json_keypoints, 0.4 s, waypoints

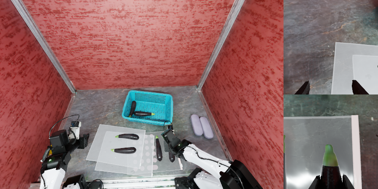R 224 -210 34, 46 -3 -89, 4 -100 5, 28. L 251 317 155, 75 -6 -66, -8 -100 0, 56. Camera -62 -28 881, 64 -1 -77, -4 -100 -1
{"right": {"points": [169.4, -207.0, 140.3, 223.3, -186.6, 32.4, 225.3, -234.4, 35.0]}, "left": {"points": [160.8, 324.7, 234.0, 247.8, 279.3, 155.2, 254.0, 354.7, 155.0]}}

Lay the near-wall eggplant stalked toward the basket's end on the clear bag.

{"right": {"points": [172.0, -201.9, 138.0, 229.7, -189.3, 33.0, 230.8, -209.3, 33.2]}, "left": {"points": [160.7, 324.8, 234.0, 247.9, 279.6, 155.4, 254.0, 354.9, 155.2]}}
